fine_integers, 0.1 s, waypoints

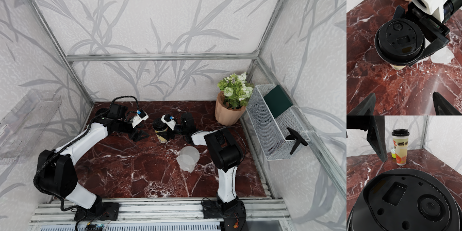R 402 3 139, 30 92 -26, 95 -31 1, 79. L 352 90 187, 27 -68 -69, -88 -46 11, 78. Camera -124 -66 894, 63 0 -77, -2 -100 -1
40163,327,13868,-16506,-12177,-12804,7919,35196,9042,18705,21707,-12472,8471,7846

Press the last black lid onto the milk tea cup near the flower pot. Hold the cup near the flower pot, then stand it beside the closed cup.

39986,29,14046,-16754,-11965,-12621,7766,35714,9424,22329,20544,-12908,10435,7918
